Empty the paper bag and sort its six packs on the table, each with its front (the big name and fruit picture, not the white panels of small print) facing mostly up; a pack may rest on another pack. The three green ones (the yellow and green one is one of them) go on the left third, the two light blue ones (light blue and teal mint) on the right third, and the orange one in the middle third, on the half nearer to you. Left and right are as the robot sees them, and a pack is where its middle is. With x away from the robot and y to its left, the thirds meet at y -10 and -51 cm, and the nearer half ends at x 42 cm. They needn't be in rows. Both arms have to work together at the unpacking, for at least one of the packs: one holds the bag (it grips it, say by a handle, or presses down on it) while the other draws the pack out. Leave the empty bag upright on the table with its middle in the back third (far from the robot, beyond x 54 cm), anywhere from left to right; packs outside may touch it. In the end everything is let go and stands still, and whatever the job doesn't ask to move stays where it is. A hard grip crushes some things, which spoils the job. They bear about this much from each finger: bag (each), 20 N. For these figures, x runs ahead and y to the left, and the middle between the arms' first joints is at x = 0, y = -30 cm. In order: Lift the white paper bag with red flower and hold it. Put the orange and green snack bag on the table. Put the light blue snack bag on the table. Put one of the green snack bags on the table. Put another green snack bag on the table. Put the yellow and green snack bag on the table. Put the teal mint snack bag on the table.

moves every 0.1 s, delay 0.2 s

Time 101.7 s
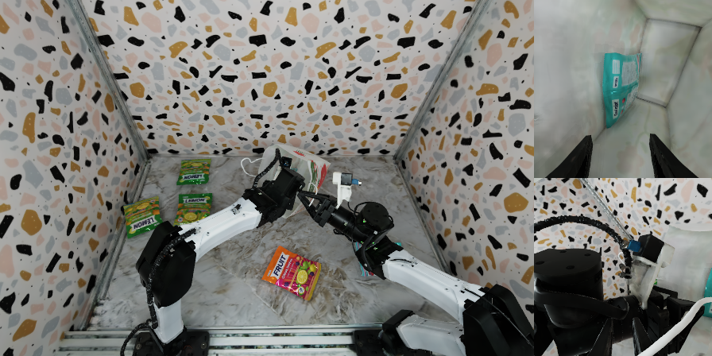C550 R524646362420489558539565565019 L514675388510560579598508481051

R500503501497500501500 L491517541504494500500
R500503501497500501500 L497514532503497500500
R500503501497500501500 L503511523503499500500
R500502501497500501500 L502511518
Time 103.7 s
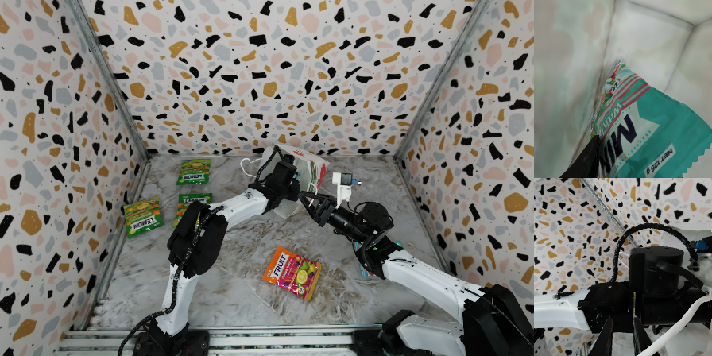C550 R524646362420489559539565565019 L527693404539562568591481464037

R500501501497500501500 L501490496502504497495
R500501501497500501500 L499490497503503498494
R500501501497500501500 L498490498503502498494
R500501501497500502500 L498491498502502498494
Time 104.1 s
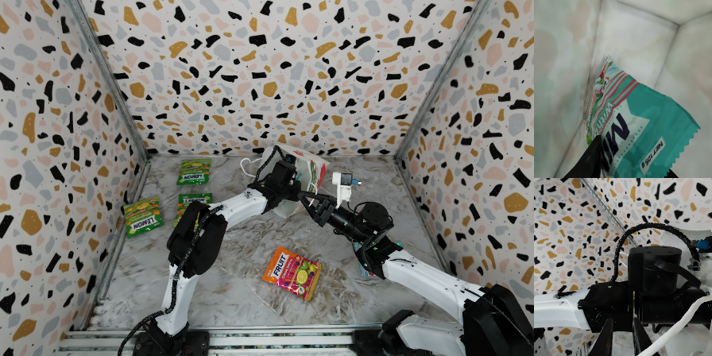C550 R524646362420489559539565565019 L529692403544561566589478461032

R500501501497500502500 L498491499502501499494
R500501501497500502500 L499493500501501499494
R500501501497500501500 L500495501501500500494
R500501501497500501500 L500498501501500500494
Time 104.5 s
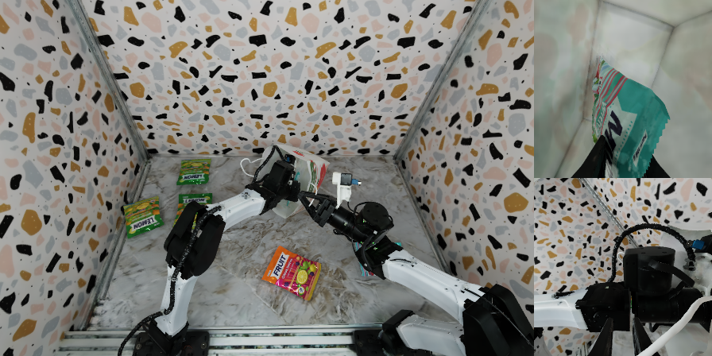C550 R524646362420489558539565565019 L529691403546560565588477459024

R500501501497500502500 L500499501501499500494
R500501501497500502500 L500499501501499500494
R500501501497500502500 L501500500500500500494
R500501501497500501500 L500500501500500500495
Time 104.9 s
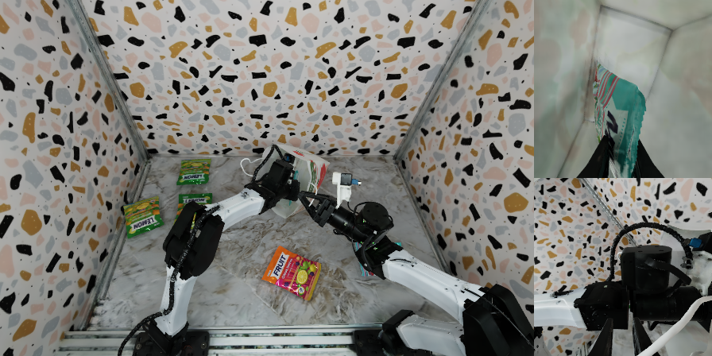C550 R524646362420489559539565565019 L528690403546559566588477458020

R500501501497500501500 L500500501500500500495
R500501501497500502500 L501500500500500500507
R500501501497500501500
R500501501497500501500
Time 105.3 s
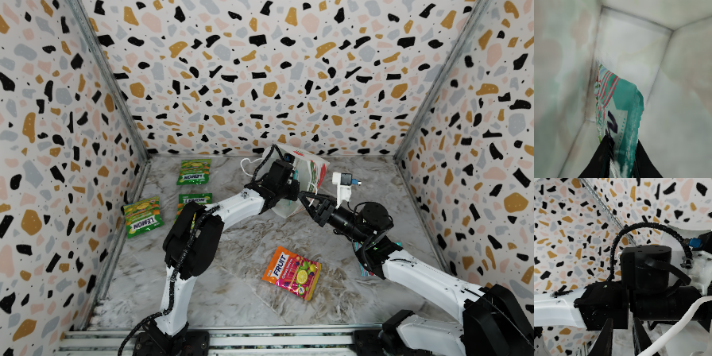C550 R524646362420489559539565565019 L528690403546559566588477459019

R500501501497500501500
R500501501497500502500
R500501501497500502500 L499497498
R500501501497500501500 L497494495
R500501501497500501500 L492487488500501499500
R500501501497500501500 L487480481500502498500
R500501501497500501500 L483471473500503497500
R500501501497500501500 L482468470499504497500
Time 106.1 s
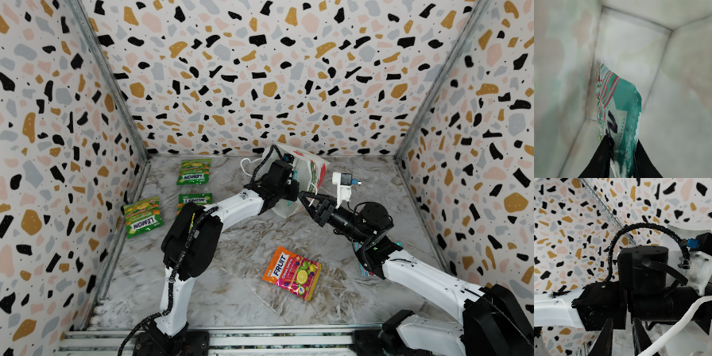C550 R524646362420489559539565565019 L527689401547559566588477458019

R500501501497500502500 L479463466498505498500
R500501501497500502500 L476460463497506499500
R500501501497500502500 L474458461496507500500
L473459459495508501500
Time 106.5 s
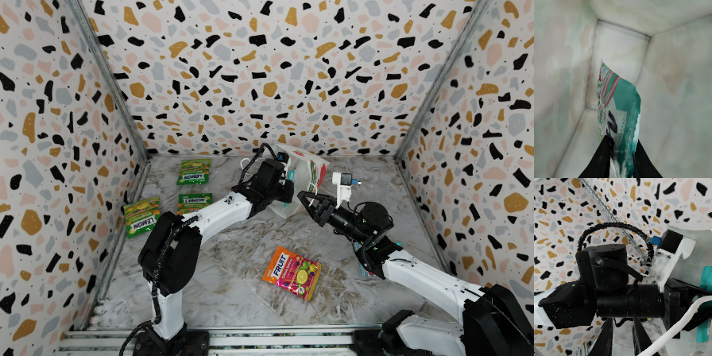C550 R524646362420489559539565565019 L522677392552557564585474455019

R500501501497500501500 L475461461493508503500
R500501501497500501500 L476463463491508505500
R500501501497500502500 L478460467491507507500
L478454469492507507500
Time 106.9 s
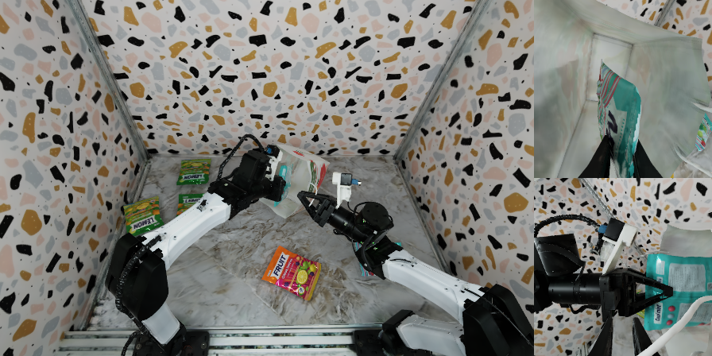C550 R524646362420489559539565565019 L514660381557557560582471450019

R500501501497500502500 L477453468492507507500
L475454466491507508500
L476459465490506508500
L476465466489506509500
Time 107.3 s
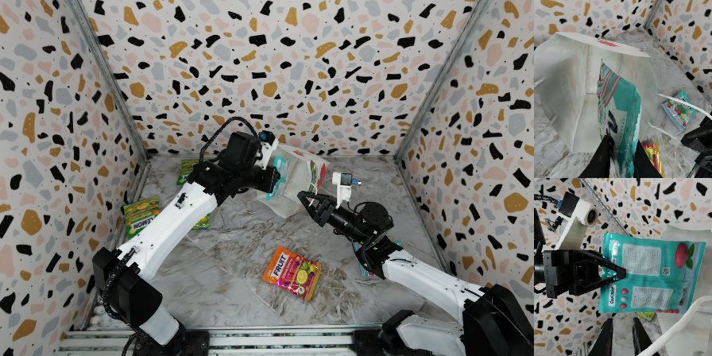C550 R524646362420489559539565565019 L509642374558561555580472446019

L482484473488505509500
L487503481487505510500
L492520488487503509500
L496523493489503508500
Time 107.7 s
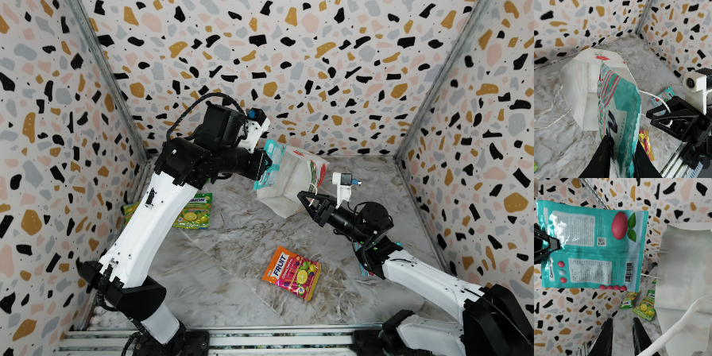C550 R524646362420489559539565565019 L503622365559561552578474443019

L498520497492502505500
L500514500494501503500
L501511502495501502500
L502510502496501502500
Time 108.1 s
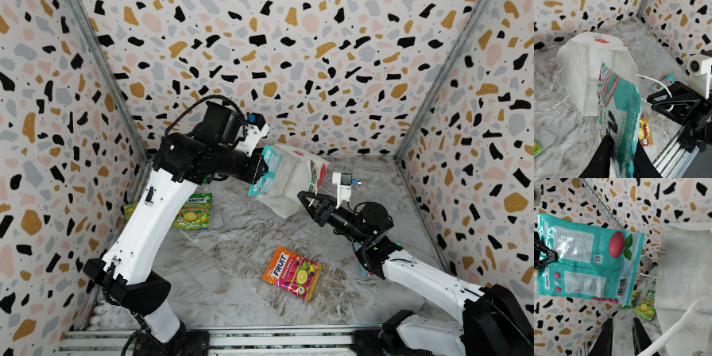C550 R524646362420489559539565565019 L501625362557568547578474443019

L502508502497501502500
L501505501
hold
L500498500
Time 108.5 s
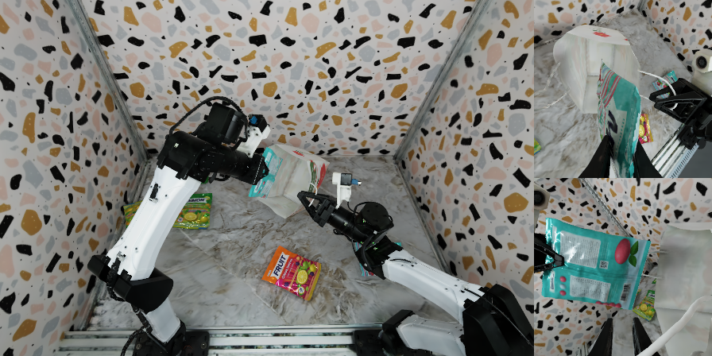C550 R524646362420489559539565565019 L501628363555571544578474443019

L500498500
hold
hold
hold
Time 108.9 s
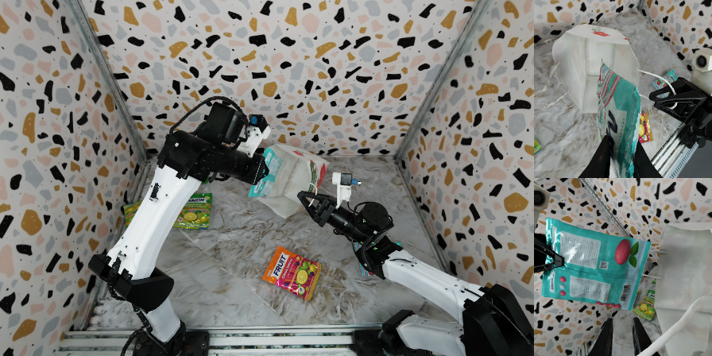C550 R524646362420489559539565565019 L501628363556571544578474443019

R503498505495501503500
R506495509493501504500
R514486521488502506500
R521479531483502509500
R526474540479501511500
R528473542478500512500
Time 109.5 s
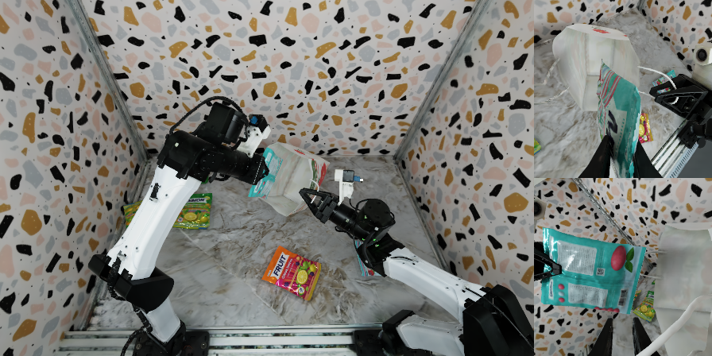C550 R527645365421490560538570561019 L501628363556571544578474443019

R530475544479499513500
R531476544480498514500
R531478545482496515500 L501504496500503503500
R530478546484496515500 L502508492500507506500
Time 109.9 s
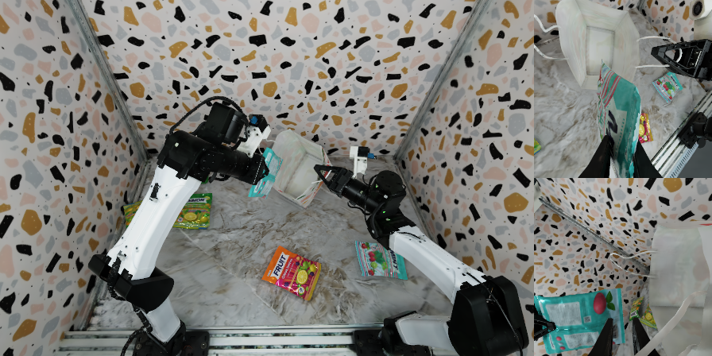C550 R538639381425496566532586541019 L501628363556571544578474443019

R528479546486495515500 L508520483501517514500
R527479545487495514500 L512531475502526522500
R525481543490495513500 L532541479508532523500
R524479542493495512507 L546547488514535521500
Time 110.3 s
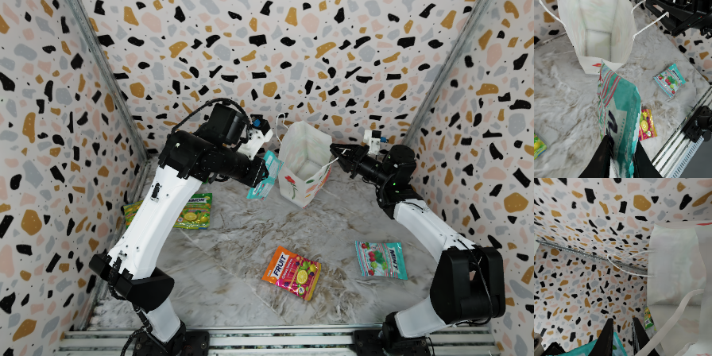C550 R551638400427501569518597518018 L502630361555573540574479436019

R522477538498496510500 L559550500520535517500
R520473535502497509500 L569550512525535513500
R518478527504498506500 L575547520529535509500
R515485522505499504500 L578543522530535507500
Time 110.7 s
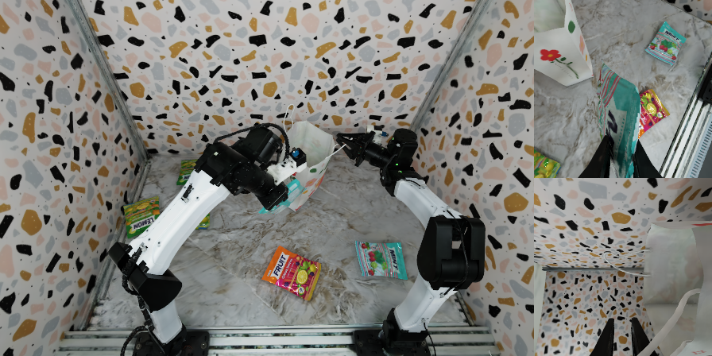C550 R558641415425505566503600496017 L516644354552581527548499412019

R510489515507500502500 L577541523532534506500
R506492511508500500500 L576541524532534505500
R504492508509501499500 L571543526534532505500
R502492507509501498500 L568544529535529505500
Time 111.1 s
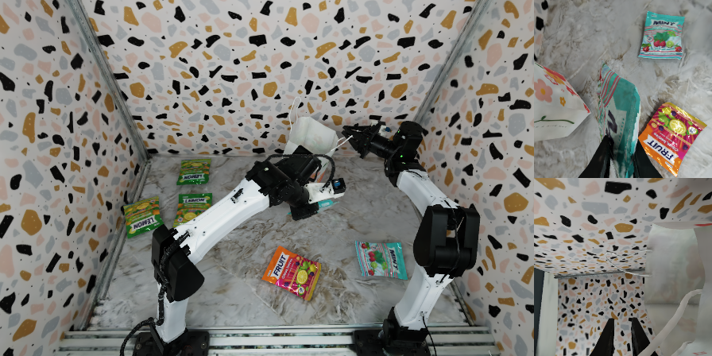C550 R563640421424503565496599491017 L539661359555579526512523403019

R502493506509501497500 L564544535538526504500
R502493506509501497500 L561544538540524503500
R502493506509501497500 L558543543543522501500
R502493506509501497500 L556543546545520500500
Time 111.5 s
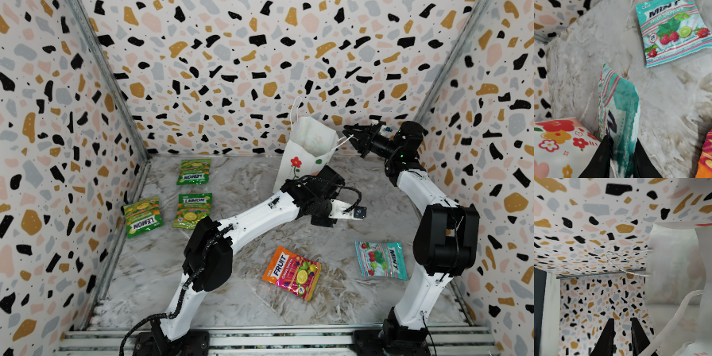C550 R564640422424502565495599491017 L559681366558576529480549415019

R502493506509501497500 L553544546544518500500
R502493506509501497500 L551545544543517500500
R501493506509501497500 L539534533533512498500
R501493506509502497500 L529516523525508495500
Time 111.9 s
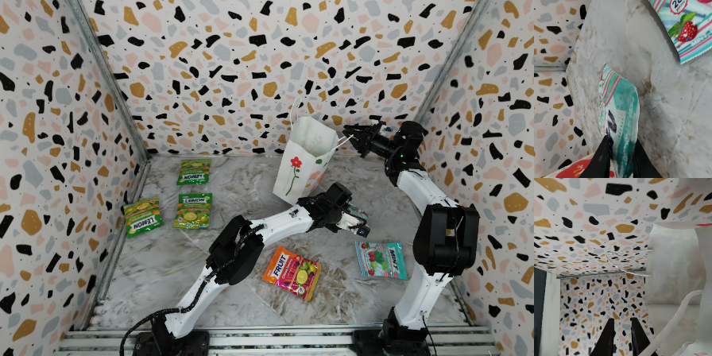C550 R564640422424502565495599491017 L573702378563566541460573444018

R502493506509502497500 L519494514517503493500
R502493506509502497500 L513493508511501495500
R501493506509501497500 L509493506507499495500
R501493506509501497500 L508495504505499496500
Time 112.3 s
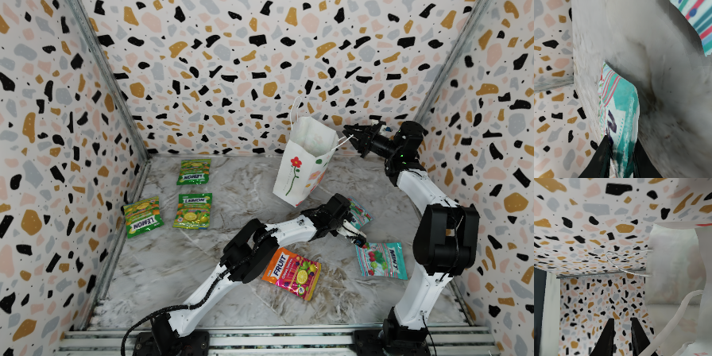C550 R564640422424502565495599491017 L580713384568557546455582465019

R502493506509501497500 L506495503503498497500
R501493506509502497500 L505497502503498497500
R502493506509502497500 L505497502502498497500
R502493505509502497500 L505497502502498497500
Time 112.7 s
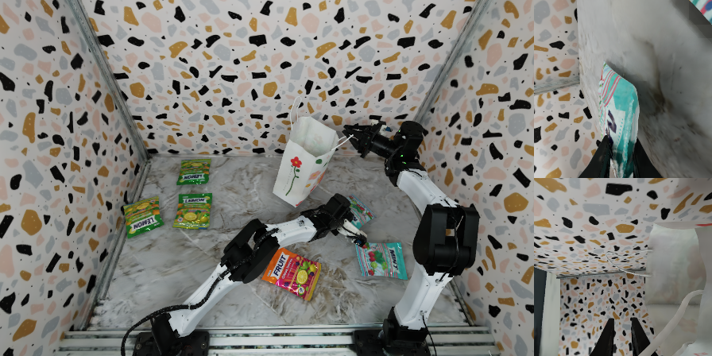C550 R564639422424502565495599491017 L581713385569555548456584468019

R501493505509501497500 L504498501
R501493505509501497500 L504498500
R502493505509501497500 L503497499
R502493506509502497500 L502496500
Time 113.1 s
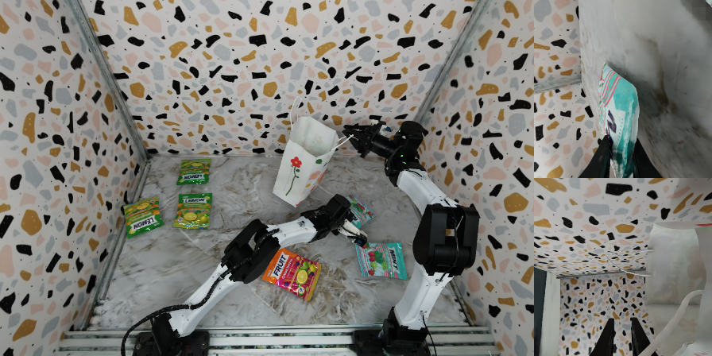C550 R564639422424502565495599491017 L581713386569553549457585469019

R502493506509502497500 L501496501
R502493505509502497500 L500497501
R502493505509501497500 L500498501
R501493505509501497500 L500498501
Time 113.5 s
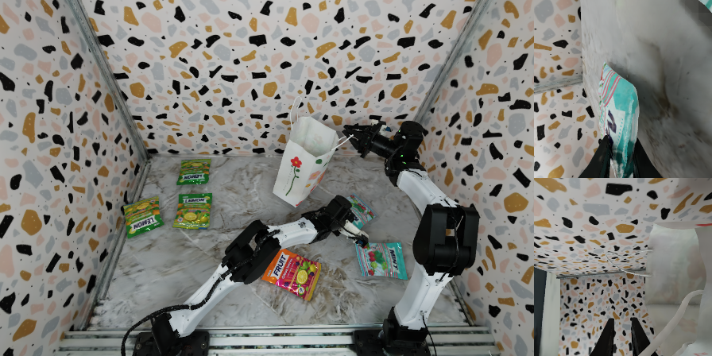C550 R564639422424502565495599491017 L582712385569553550458585469019

R502493506509502497500 L500498501
R501493505509502497500 L500498501
R502493506509502497500 L500498501
R501493505509501497500 L500498501
R501493505509501497500
R502493505509502497500
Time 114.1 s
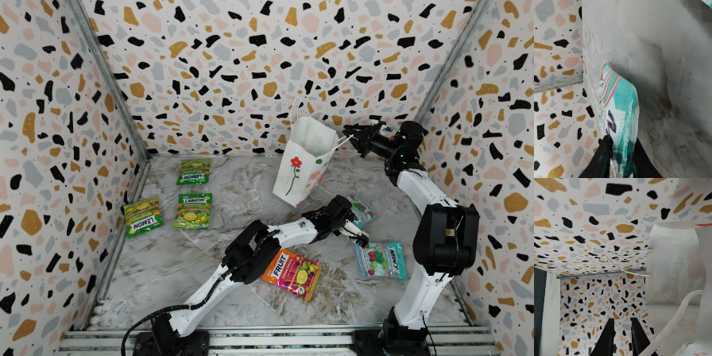C550 R564639422424502565495599491017 L582712385569552550458585469019

R502493506509502497500
R501493505509502497500
R501493505509501497540 L500501499500500501524
R501493505509501497540 L500501499500500501524
R501489504511501497524 L499501500500500501515
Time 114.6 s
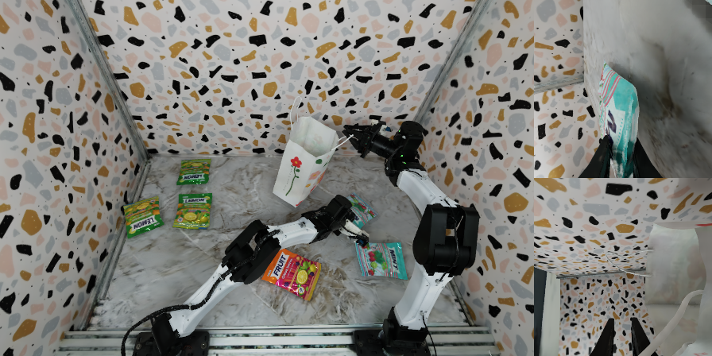C550 R564640422424502565495599490025 L582712386569552550459585469023

R501476500515502496500 L498503499
R501468498517501496500 L498504499
R500469497516501497500 L498504499
R500470496514500498500 L498504499
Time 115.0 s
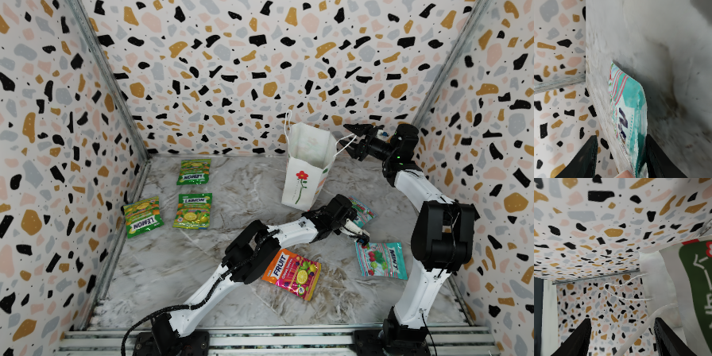C550 R564646424424506565495599485058 L582711386570551550459586469041

R500473496511500498500 L498504499
R506478490508500499500 L489503492
R513482485506500499500 L479502485
R525488476504500500500 L462494473
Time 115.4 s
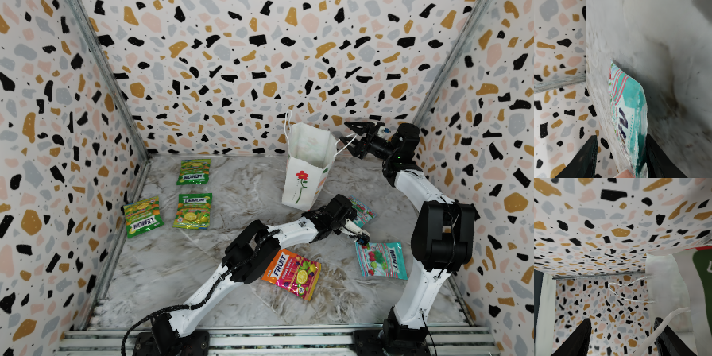C550 R564643424425502566497600494058 L582711386569551550459586469041

R536499469 L455469468502501497500
R541507456 L450440464504501495500
R539508446496498501500 L450425463505501493500
R530504437496497501500 L453424464505501493500
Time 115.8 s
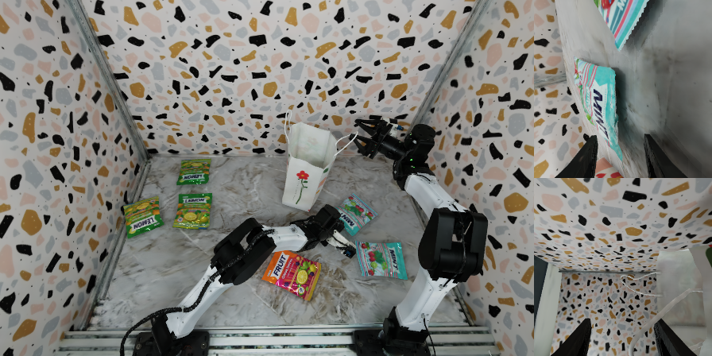C550 R572636417426498567498600502058 L568716376566559548453581465041

R524499435497496501500 L453432465504501495500
R516501449497495502500 L463455473
R510506464495495503500 L472477479
R504513483493496504500 L483499486498501504500
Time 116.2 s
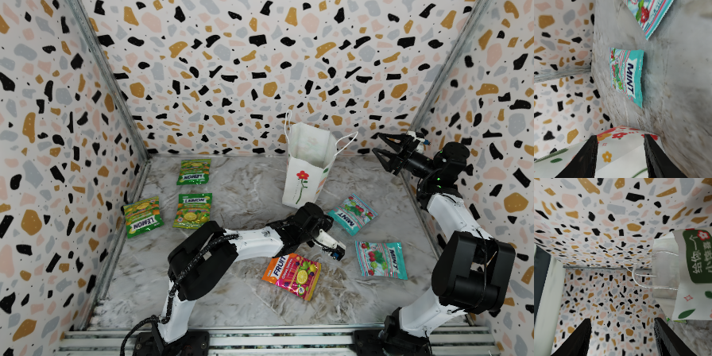C550 R584633398427497568500600504058 L553691365570550551460586470041

R502518493491497504500 L487514489496501506500
R501517497491498504500 L490516491496501506500
R502516499492499504500 L491512492497501505500
R503516499492499504500 L492510493497501504500
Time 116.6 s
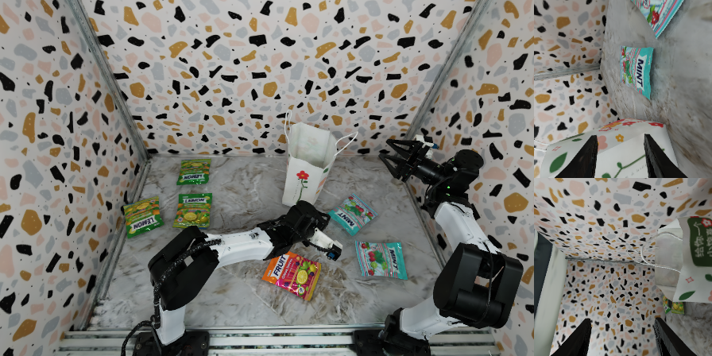C550 R585632392425496566500600506058 L550685363571548552462588471041

R503516499492499504500 L493510493498501504500
R503513500493499504500 L494507494498501503500
R502509501494500503500 L496502496
R501506501496500502500 L499498498
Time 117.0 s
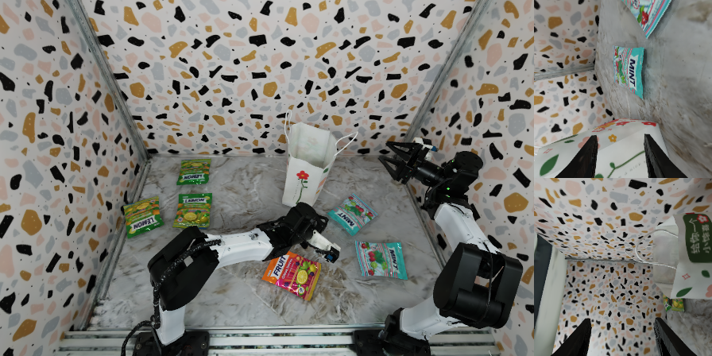C550 R585634391424497565499600503058 L548688362569552550459586469041

R501505502497500501500 L500498499
R501505502
R501504502
R500503502
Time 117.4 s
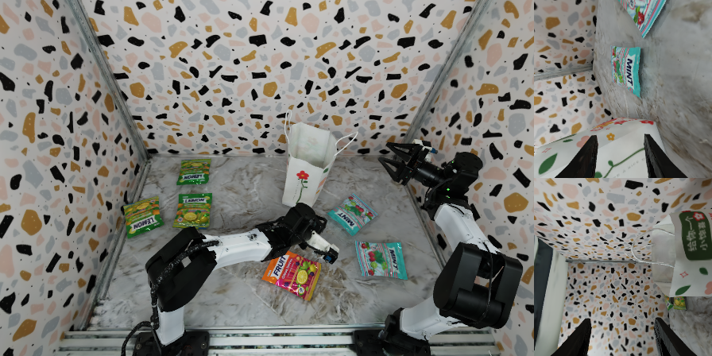C550 R585635391424498565497600500058 L547688361569552550458585469041

R501503502
R501502501
R501502501
R500501501
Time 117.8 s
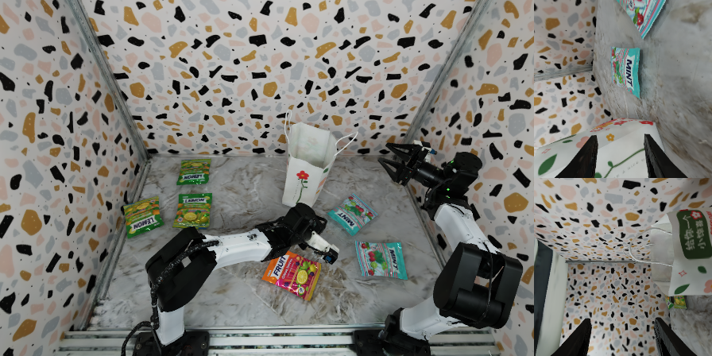C550 R585635391424498565497600499058 L548688361569552550458585469041

hold
hold
hold
hold
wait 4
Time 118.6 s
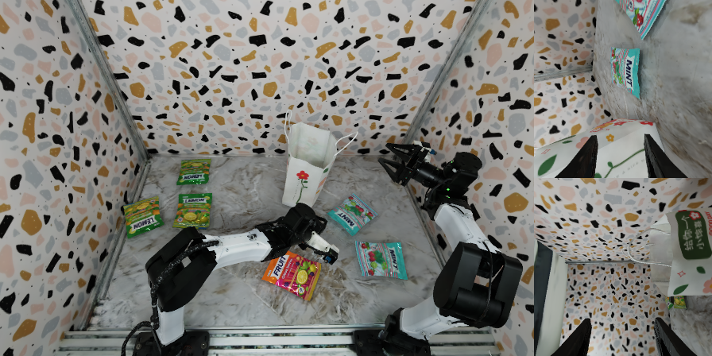C550 R585636391425498566497600499058 L548688361569552550458585469041

hold
hold
hold
hold
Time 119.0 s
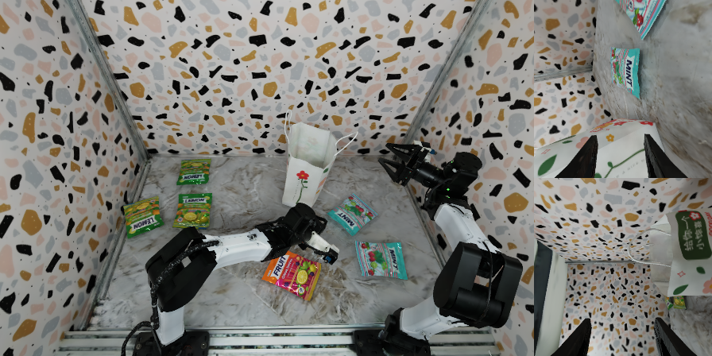C550 R585636391425498566497600499058 L548688361569552550458585469041

hold
hold
hold
hold
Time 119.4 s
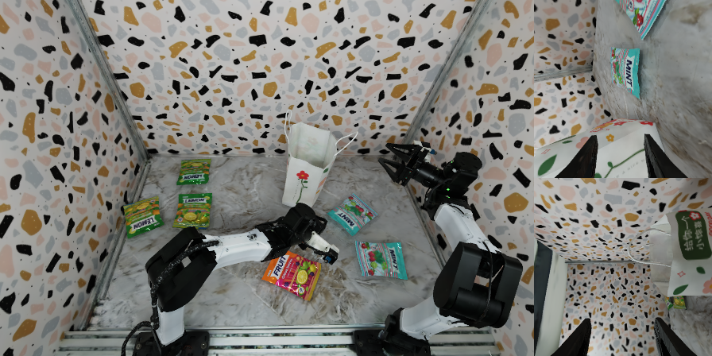C550 R585636391425498566497600499058 L548688361569552550458585469041

done
